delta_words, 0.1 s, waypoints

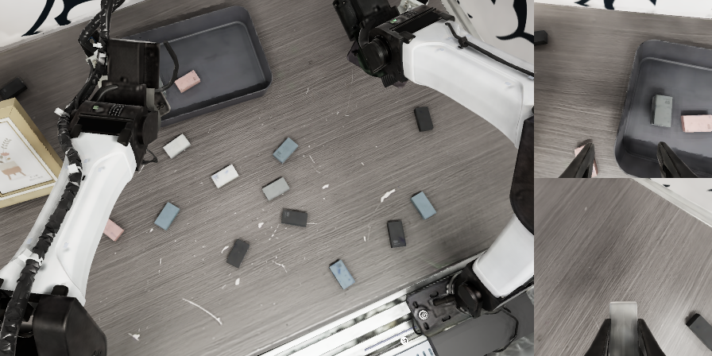R 210 677 387, 31 83 46, 85 -2 -53, 21. L -233 666 299, -35 79 50, 85 4 53, 55. Camera 760, 0 97 24, 100 0 0

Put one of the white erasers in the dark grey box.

R left 35 up 9 away 4 ccw 6 close 10 L left 7 up 29 near 12 tipaway 3 ccw 4 open 1
